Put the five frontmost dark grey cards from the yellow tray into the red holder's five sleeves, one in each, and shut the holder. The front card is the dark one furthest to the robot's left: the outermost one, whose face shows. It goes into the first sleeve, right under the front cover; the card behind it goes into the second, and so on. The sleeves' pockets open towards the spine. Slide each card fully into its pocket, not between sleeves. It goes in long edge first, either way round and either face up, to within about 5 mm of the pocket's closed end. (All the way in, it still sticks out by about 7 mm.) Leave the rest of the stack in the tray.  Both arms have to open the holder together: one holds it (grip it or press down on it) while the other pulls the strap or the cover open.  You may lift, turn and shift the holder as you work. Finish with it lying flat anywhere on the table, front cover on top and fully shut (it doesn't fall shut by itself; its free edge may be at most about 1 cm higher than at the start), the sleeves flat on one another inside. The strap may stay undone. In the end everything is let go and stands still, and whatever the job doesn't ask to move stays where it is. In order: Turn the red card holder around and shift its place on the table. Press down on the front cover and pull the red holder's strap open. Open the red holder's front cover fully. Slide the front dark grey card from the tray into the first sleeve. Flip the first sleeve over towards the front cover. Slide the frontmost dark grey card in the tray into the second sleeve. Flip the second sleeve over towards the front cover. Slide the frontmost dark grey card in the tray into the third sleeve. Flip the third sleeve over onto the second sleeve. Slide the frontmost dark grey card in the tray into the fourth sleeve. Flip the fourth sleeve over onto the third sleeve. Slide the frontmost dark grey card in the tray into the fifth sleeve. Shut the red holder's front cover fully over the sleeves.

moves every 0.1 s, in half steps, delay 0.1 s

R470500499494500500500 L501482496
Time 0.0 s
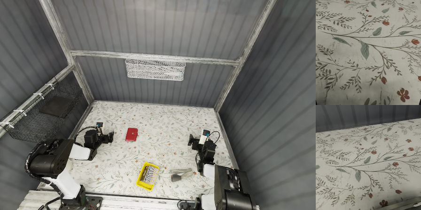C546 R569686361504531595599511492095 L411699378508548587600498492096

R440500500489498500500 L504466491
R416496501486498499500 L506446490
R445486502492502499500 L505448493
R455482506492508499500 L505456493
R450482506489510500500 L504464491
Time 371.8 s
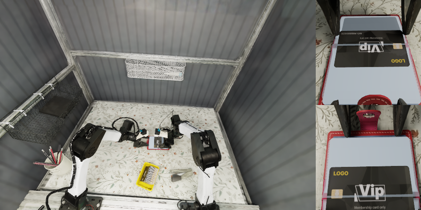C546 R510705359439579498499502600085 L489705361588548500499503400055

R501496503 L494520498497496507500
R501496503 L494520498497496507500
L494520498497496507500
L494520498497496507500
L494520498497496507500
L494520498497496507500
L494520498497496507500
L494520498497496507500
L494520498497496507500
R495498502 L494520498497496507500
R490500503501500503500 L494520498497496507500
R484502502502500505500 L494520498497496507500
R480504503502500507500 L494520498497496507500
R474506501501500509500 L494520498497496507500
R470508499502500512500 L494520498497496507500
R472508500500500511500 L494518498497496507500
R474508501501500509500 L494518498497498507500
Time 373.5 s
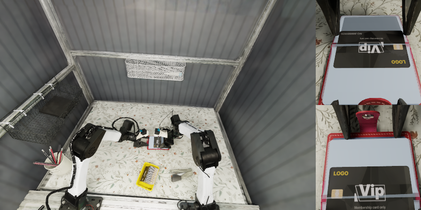C546 R509705359438579498500502600085 L489705361588548500499503400055

R475508499501498509500 L494518498497498507500
R475508499501498509500 L493518497497496507500
R475508499501498509500 L494518498497498507500
R475508499501498509500 L494518498497498507500
R477508498501498509500 L494518498497498507500
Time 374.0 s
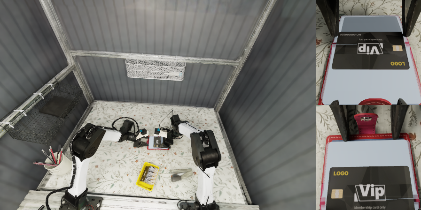C546 R509705359438578499501502600085 L489705361588548500499503400055

R482508497502498507500 L494518498497498507500
R484508496500498504500 L493518497497498507500
R488506497 L493520495497498507500
R504508500 L493518495497498507500
R509508499 L493518495497498507500
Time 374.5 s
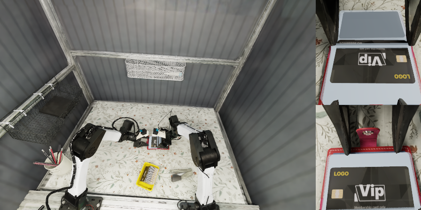C546 R505705359435576499500501600085 L489705361587548501499503400055

R509508499 L493518495497498507500
R509508499 L493518495497498507500
R509508499 L493518495497498507500
R509506499 L493518495497498507500
R509506499 L493518495497498507500
R509506499 L493518495497498507500
R509506499 L493518495497498507500
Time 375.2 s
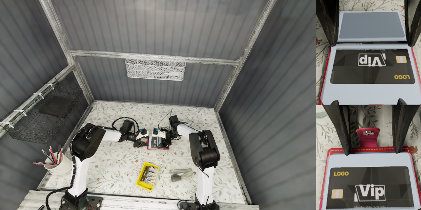C546 R505705359434575499500501600085 L489705361587548501499503400055

R507506498 L493518495497498507500
R507506498 L493518495497498507500
R507504498 L493518495497498507500
R506504500 L493518495497498507500
R504504500 L493518495497498507500
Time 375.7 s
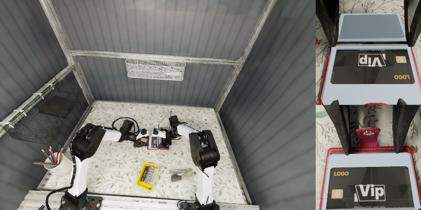C546 R505706359434575499500501600085 L489705361588548501499503400055

R500504500 L493518495497498507500
R496506500 L493518495497498507500
R493506502 L493518495497498507500
R488506502 L493518495497498507500
R484506502 L493518495497498507500
R482506502 L493518495497498507500
R478506502 L493518495497498507500
R473506502 L493520495497498507500
R473504502 L493520495495498507500
R473504502 L493520495495498507500
R473502502 L493520495495498507500
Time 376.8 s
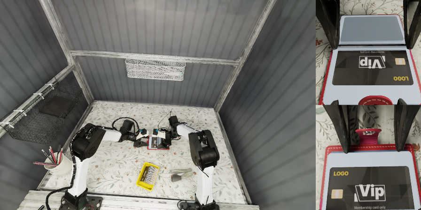C546 R505707359435576499500502600085 L489705361588548501499503400055

R473502502 L493520495497498507500
R475500503 L493520495495498507500
R476498501 L493520495497498507500
R476496501 L493520495497498507500
R478494502 L493520495497498507500
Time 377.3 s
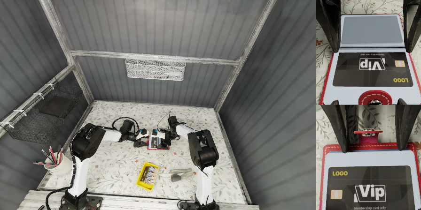C546 R505708359437578499501502600085 L489705361588548501499503400055

R478492502502498507500 L493520495495498507500
R478490502502498507500 L493520495495498507500
R480488503502498507500 L493520495497498507500
R481488503502498507500 L493520495497498507500
R481488503503496508500 L493520495497498507500
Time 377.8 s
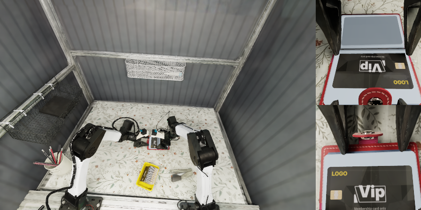C546 R504708359438578499501503600085 L489705361588548501499503400055

R481488503503496508500 L493520495497498507500
R484488502503496508500 L491520494495498507500
R484488502503496508500 L493520495497498507500
R484488502503496508500 L493520495497498507500
R484488502503498508500 L491520494495498507500
R486488503502498507500 L491520494497498507500
R487488501502498507500 L493520495497498507500
R488488502502498507500 L493520495497498507500
R488488502502498507500 L493520495497498507500
R488490502502498507500 L491520494497498507500
R491488501502498507500 L493520495497498507500
R491490501502498507500 L493520495497498507500
R491490501502498507500 L493520495497498507500
R491490501502498507500 L491520494497498507500
R493490502502498507500 L491520494497498507500
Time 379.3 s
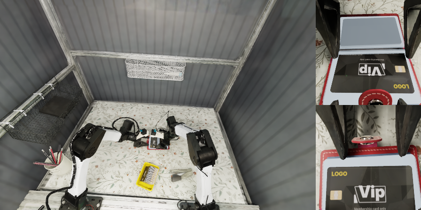C546 R503708359437578499501503600085 L489705361588548501499503400055

R493490502502498505500 L493520495495498507500
R494492500 L493520495497498507500
R494492500 L493520495497498507500
R494492500 L493520495497498507500
R494492500 L493520495497498507500
R496492500 L493520495495498507500
R496492500 L493520495497498507500
R496492500 L493520495497498507500
R496492500 L493520495497498507500
R496492500 L493520495495498507500
R496492500 L493520495497498507500
R496492500 L493520495497498507500
R502492501 L493520495497498507500
R506492502502496501500 L493520495497498507500
R510492502 L493520495497498507500
R514492501 L493520495497498507500
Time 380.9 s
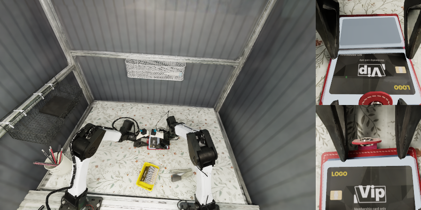C546 R503708359437577499501502600085 L489705362588548501499503400055

R523494502503496497500 L493520495495498507500
R529494503502496494500 L493520495495498507500
R529494503502496494500 L493520495497498507500
R535494503501496492500 L493520495497498507500
R540496503502496490500 L493520495495498507500
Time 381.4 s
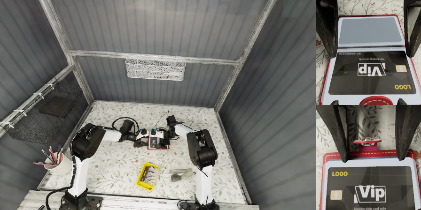C546 R503707359436577498499502600085 L489705362588548501499503400055

R542498502500498489500 L493520495495498507500
R549498502501498487500 L493520495495498507500
R553500502501498486500 L493520495495498507500
R553500502501500486500 L493520495495498507500
R553506502500500483500 L493520495495498507500
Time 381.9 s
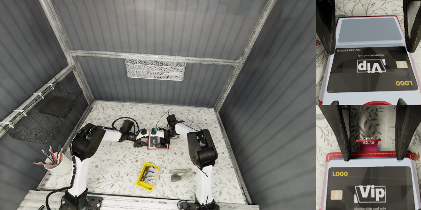C546 R503705360436577497496501600085 L489705362588548501499503400055

R553508502500502483500 L493520495495498507500
R553508502501502481500 L493520495495498507500
R553510502500502483500 L493520495495498507500
R553510502500502483500 L493520495495498507500
R548512499500502483500 L493520495495498507500
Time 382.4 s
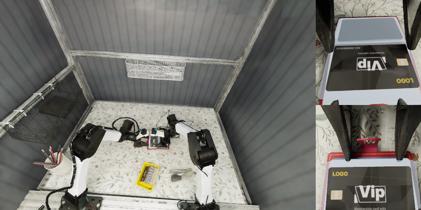C546 R503705360436577496495501600085 L489705362588548501499503400055

R540514501500502483500 L491520494495498507500
R530512499500504483500 L491520494495498507500
R522510500501504486500 L491520494495498507500
R517508500501504487500 L491520494495498507500
R515506500500504489500 L491520494495498507500
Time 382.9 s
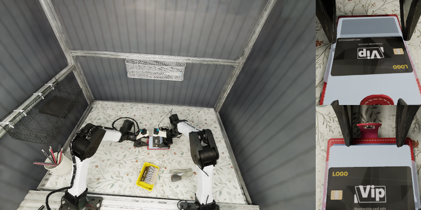C546 R507705360438578496495501600085 L489705362588548501499504400055

R513504499499504491500 L491520494495498507500
R511502500500504494500 L491522494494498509500
R511502500500504496500 L490520492494498509500
R506500500 L490522494494498509500
R506502500 L490520494494498509500
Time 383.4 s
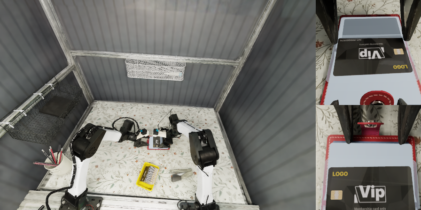C546 R508706360441580496495501600085 L489705362588548501499504400055

R504502500 L490520494493498508500
R504502501 L490520492493498508500
R504502501 L490522492493498508500
L490520492493498508500
L490520492493498508500
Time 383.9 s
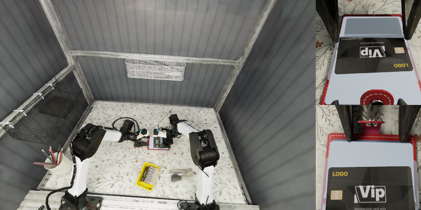C546 R509706359442581497495501600085 L490705362588548501499504400055

L490520492493498508500
L491520490493498508500
L491520490493498508500
L491520490493498508500
L490520492493498508500
R495500502500504500500 L488526491492496510500
R488500502500506500500 L489532489492496510500
R484500498500508500500 L489532489492496510500
R479500498502508501500 L488532491492496510500
R474502501501508503500 L487532490492496510500
R471502504 L487532490492496510500
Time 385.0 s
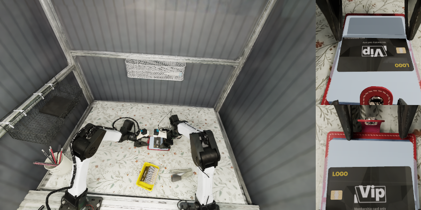C546 R509706359442581498500502600085 L490705362588548501499504400055

R468504505502502505500 L487532490492496510500
R465504506502502507500 L487532490492496510500
R464506505502502507500 L487532490492496510500
R462508504503502510500 L489532489492496510500
R465508506501502509500 L489532489492496510500
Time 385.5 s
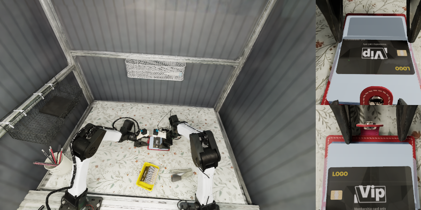C546 R508706359441581499502502600085 L490705362588548501499504400055

R472508506502500507500 L487532489492496510500
R475506503 L487532490492496510500
R475506503 L487532490492496510500
R475506503 L487532490492496510500
R475506503 L487532490492496510500
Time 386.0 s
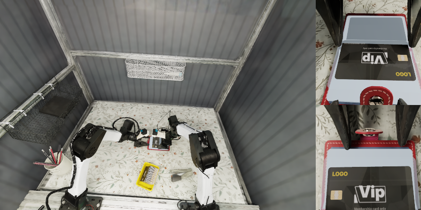C546 R507706359440580500503502600085 L490705362588548501499504400055

R479506505 L487532490492496510500
R481504505 L487532489492496510500
R485502505 L489532489492496510500
R490500505 L487532489492496510500
R494496504 L487532490492496510500
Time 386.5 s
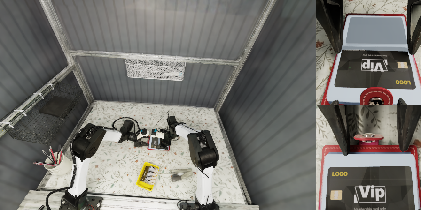C546 R505708359440580500503502600085 L490705362588548501499504400055

R494496504 L487532490492496510500
R494494504 L487532490492496510500
R497494503 L487532490492496510500
R497494503 L487532490492496510500
R497494503 L487532490492496510500
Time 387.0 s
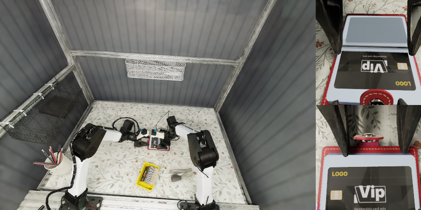C546 R505708359440580500503502600085 L490705362588548501499504400055

R497494503 L489532489492496510500
R497494503 L489532489492496510500
R497494503 L487532490492496510500
R497494503 L487532490492496510500
R497496503 L487532490492496510500
R493494502 L487532489492496510500
R490494503 L487532490492496510500
R488494502 L487532490492496510500
R484492502 L487532490492496510500
R482492502 L487532489492496510500
R480492503 L489532489492496510500
R476492501503500503500 L489532489492496510500
R473490502 L487532490492496510500
R474492501 L487532490492496510500
R476492501 L487532490492496510500
R476492501 L487532490494496510500
R476492501 L487532489492498510500
R476492501 L487532489492498510500
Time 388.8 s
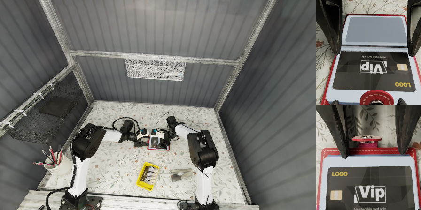C546 R504708359440580500503502600085 L490705362588548501500504400055

R478492502 L487532490492496510500
R478492500 L489532489492498510500
R478492500 L489532489492498510500
R478492500 L489532489494498510500
R478492500 L487530490494496510500
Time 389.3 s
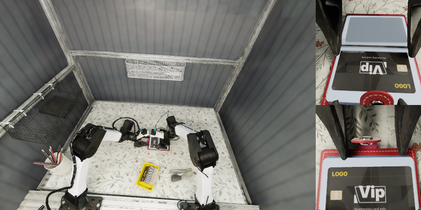C546 R504708359440580500504502600085 L490705362588548501500504400055

R480492501 L487532490494496510500
R480492501 L487532490492496510500
R480492501 L487532490492496510500
R480492501 L487532490492496510500
R480492501 L489532489494498510500
R481492499 L489532489494498510500
R481492499 L487532490494496510500
R483492500 L487532490494496510500
R483492500 L487530490494496510500
R483492500 L487532490494496510500
R483492500 L487532490494496510500
R483492500 L487530490494496510500
R483492500 L487532490494496510500
R483492500 L487532490494496510500
R483492500 L487532490494496510500
R483492500 L487532490494498510500
R483492500 L487532490494498510500
R492496499501498503500 L487532490494498510500
R496500499500500500500 L489532489494498510500
R501500498 L489530489494498510500
R501500498500500500514 L487530490494498510500
R499500497500500500509 L487530490494496510500
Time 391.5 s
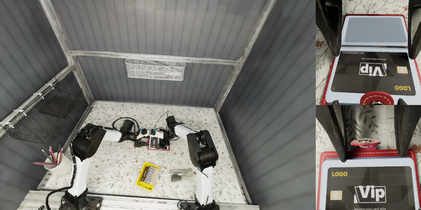C546 R503707359439580501504502600087 L490705362588548501500504400055

R501502496 L487532490494498510500
R506506490494500498500 L487532490494498510500
R508506490494500498500 L487530490494498510500
R508506490495500496500 L489530489494498510500
R513506488496500509500 L489532489494498510500
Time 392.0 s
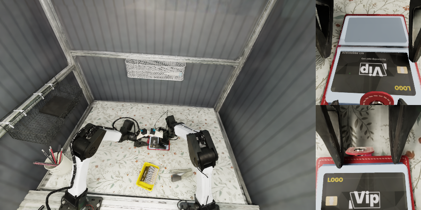C546 R502707361438578503504499600094 L490705362588548501500504400055

R521506485495498524500 L487532490494498510500
R527508481493498534500 L487530490494498510500
R534506479495496541500 L487532490494498510500
R524504482495496530500 L489530489494498510500
R513506479495496517500 L489530489494498510500
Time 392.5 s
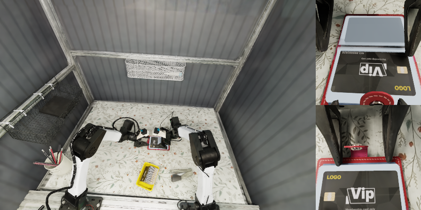C546 R503706362425567505504498600094 L490705362588548501500504400055

R507512477493496508500 L487530490494498510500
R507518472491496501500 L487532490494496510500
R511520472490498498500 L487532490494498510500
R512524470488498497500 L487532490494498510500
R512520475490498498500 L487530490494498510500
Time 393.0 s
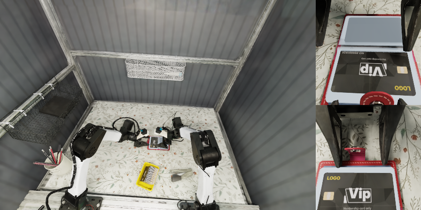C546 R503705362421561505503496600094 L490705362588548501500504400055

R509514482492500499500 L489532489494498510500
R506508490494500498500 L489530489494498510500
R505506493 L487532489494498510500
R504502500 L487530490494498510500
L487530490494498510500
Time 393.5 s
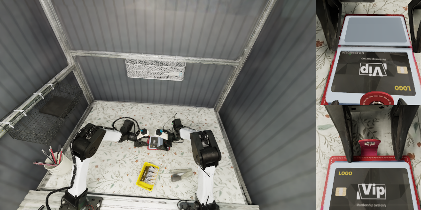C546 R504707359422562501502500600094 L490705362588548501500504400055

L487530490494498510500
L489530489494498510500
L489530489494498510500
L487532490494498510500
R499502504 L487532490494498510500
R497504503 L487532490494498510500
R496508505 L489532489494498510500
R493508506 L489530489494498510500
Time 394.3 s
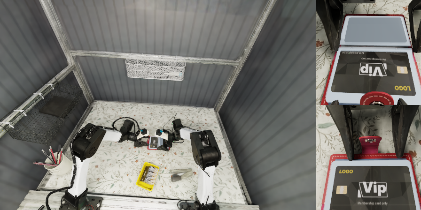C546 R504707359422562501502501600094 L490705362588548501500504400055

R495504507 L487532490494498510500
R496504505 L487532490494496510500
R498502506 L487532490494498510500
R498502506 L487532489494498510500
R498502506 L487532490494498510500
R498502506 L487532490494498510500
R498502506 L489530489494498510500
R498502506 L489532489494498510500
R498500506 L487532490494498510500
R498500506 L487532490494496510500
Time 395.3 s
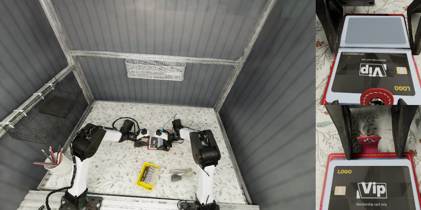C546 R504708359422562501502501600094 L490705362588548501500504400055

R499498502 L487532490494496510500
L487532490494498510500
L487532490494496510500
L487532490494498510500
R500496496 L487532489494498510500
R500494496 L487532490494496510500
R500494496 L487532489494498510500
R500494496 L487532490494496510500
R500494496498500499495 L487532490494496510500
R500494496498500499495 L487532490494496510500
